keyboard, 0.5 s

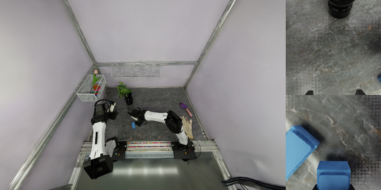R -44 865 329, -18 98 12, 56 0 83, 31. L -266 706 362, 16 77 61, 97 -1 -25, 48. Camera 900, 0 78 63, 100 0 0

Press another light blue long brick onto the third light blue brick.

R> a1 f12 x14 L> x1
